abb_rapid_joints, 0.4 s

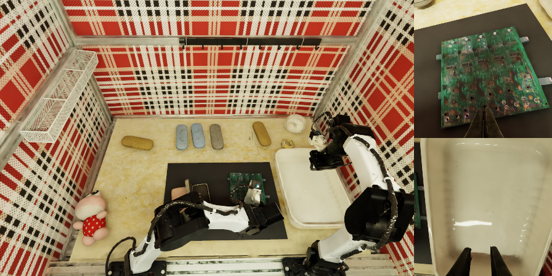R joints -12 92 86 -74 -3 -17, 314 -360 174, 16 2 -99, 9 -100 0, 19. L joints -74 121 77 -20 -45 -48, 240 -106 48, 75 -12 -65, -23 -97 -9, 4. Camera -128 80 895, 64 -3 -77, -2 -100 1
T_ROB_R: MoveAbsJ [-12.4,92.4,85.5,-74.4,-2.6,-17.5], vmax, fine, tool0;
T_ROB_R: g_MoveTo 19.5;
T_ROB_L: MoveAbsJ [-73.7,120.7,77.4,-20.5,-45.2,-47.8], vmax, fine, tool0;
T_ROB_L: g_MoveTo 3.5;

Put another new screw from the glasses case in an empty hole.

T_ROB_R: g_MoveTo 19.9;
T_ROB_L: MoveAbsJ [-75.5,123.2,74.4,-4.6,-55.1,-46.1], vmax, fine, tool0;
T_ROB_L: g_MoveTo 0.0;
